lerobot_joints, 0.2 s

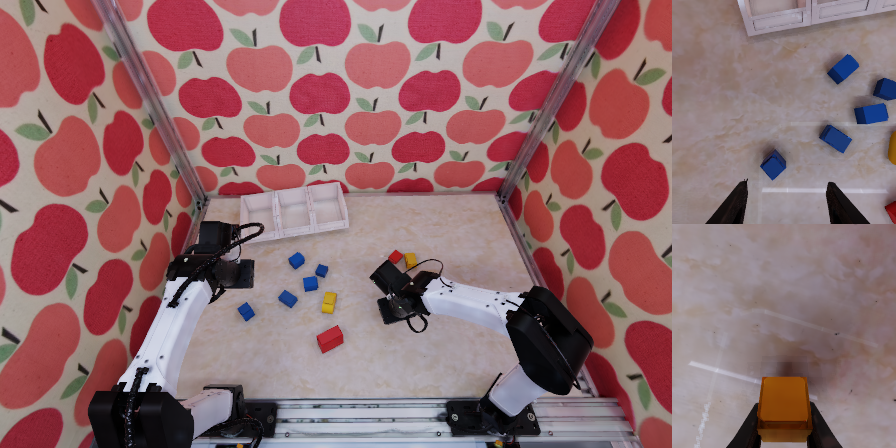R joints 44 93 54 -37 9 26, 252 -99 46, 28 6 -96, 28 -96 3, 31. L joints -1 69 62 -54 0 -1, 294 301 185, 49 -1 -87, -1 -100 0, 56. Camera -126 43 883, 64 2 -77, 0 -100 -2
{"right_j1.pos": 43.5, "right_j2.pos": 93.3, "right_j3.pos": 54.4, "right_j4.pos": -36.6, "right_j5.pos": 8.8, "right_j6.pos": 26.0, "right_grip.pos": 33, "left_j1.pos": -0.7, "left_j2.pos": 68.7, "left_j3.pos": 62.0, "left_j4.pos": -54.0, "left_j5.pos": -0.3, "left_j6.pos": -0.9, "left_grip.pos": 59}

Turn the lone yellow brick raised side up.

{"right_j1.pos": 42.1, "right_j2.pos": 87.2, "right_j3.pos": 39.4, "right_j4.pos": -1.6, "right_j5.pos": 19.3, "right_j6.pos": 19.9, "right_grip.pos": 20, "left_j1.pos": -0.7, "left_j2.pos": 68.7, "left_j3.pos": 62.0, "left_j4.pos": -54.0, "left_j5.pos": -0.3, "left_j6.pos": -0.9, "left_grip.pos": 60}
